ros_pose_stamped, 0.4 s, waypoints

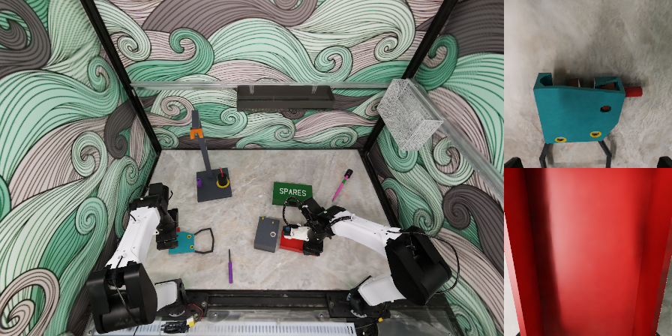R 202 -160 26, 3 13 -99, 98 -21 0, 66. L 209 345 103, 9 3 -100, 98 20 10, 92. Camera -123 49 879, 64 1 -77, 0 -100 0
right_pose: {position: {x: 0.2016, y: -0.1602, z: 0.0262}, orientation: {x: -0.777, y: -0.626, z: -0.053, w: 0.041}}
right_gripper: {position: 0.0661}
left_pose: {position: {x: 0.2093, y: 0.3451, z: 0.1030}, orientation: {x: 0.632, y: 0.773, z: 0.040, w: 0.026}}
left_gripper: {position: 0.0919}

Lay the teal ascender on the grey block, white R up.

right_pose: {position: {x: 0.2015, y: -0.1600, z: 0.0263}, orientation: {x: -0.776, y: -0.627, z: -0.053, w: 0.042}}
right_gripper: {position: 0.0616}
left_pose: {position: {x: 0.2051, y: 0.3438, z: 0.1014}, orientation: {x: 0.635, y: 0.772, z: 0.026, w: 0.018}}
left_gripper: {position: 0.0928}
